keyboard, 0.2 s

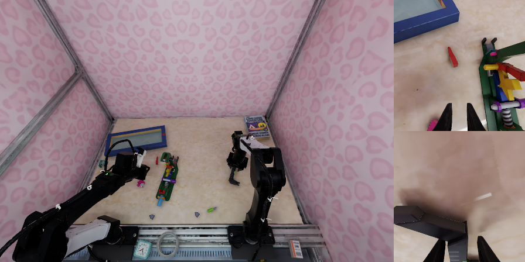R 201 863 440, -4 100 -7, 92 1 -39, 39. L -281 786 403, 29 76 58, 95 -14 -28, 19. Camera 884, -1 77 64, 100 2 0

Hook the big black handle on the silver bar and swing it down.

L> x1
